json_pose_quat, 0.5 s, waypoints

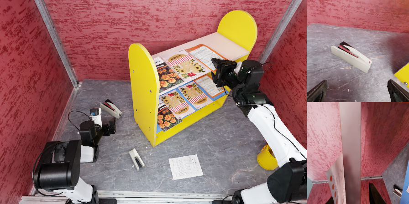R 471 -193 399, 92 38 -12, -11 -5 -99, 34. L 388 305 94, 94 -13 -32, -8 -99 15, 88. Camera -133 64 871, 64 -1 -77, 1 -100 2
{"right": {"position": [0.471, -0.193, 0.399], "rotation": [0.552, -0.623, 0.413, -0.369], "gripper": 0.034}, "left": {"position": [0.388, 0.305, 0.094], "rotation": [0.085, 0.814, 0.009, 0.575], "gripper": 0.088}}

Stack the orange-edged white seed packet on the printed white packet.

{"right": {"position": [0.449, -0.207, 0.417], "rotation": [0.544, -0.631, 0.424, -0.357], "gripper": 0.042}}
